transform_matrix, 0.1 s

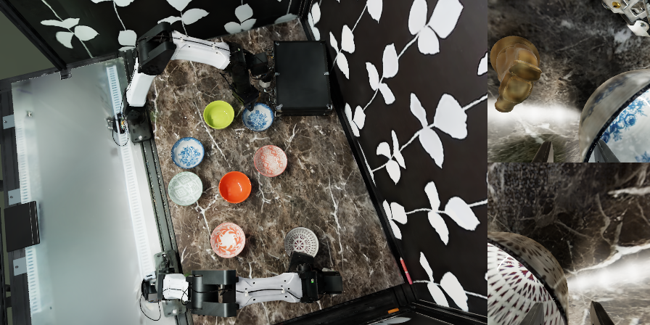R 413 -348 54, 15 30 -94, -48 -81 -33, 34. L 411 225 48, 11 -32 -94, 34 -88 33, 34. Camera 251 -294 1132, 8 27 -96, 96 -27 0
right matrix: 0.865 -0.478 0.152 0.413 -0.501 -0.812 0.298 -0.348 -0.018 -0.334 -0.942 0.054; gripper: 0.034
left matrix: 0.934 0.341 0.105 0.411 0.357 -0.879 -0.317 0.225 -0.016 0.334 -0.942 0.048; gripper: 0.034

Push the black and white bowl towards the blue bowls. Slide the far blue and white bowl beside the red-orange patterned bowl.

right matrix: 0.868 -0.471 0.160 0.413 -0.497 -0.819 0.287 -0.346 -0.004 -0.328 -0.945 0.051
left matrix: 0.938 0.330 0.109 0.408 0.348 -0.886 -0.307 0.221 -0.005 0.326 -0.945 0.042
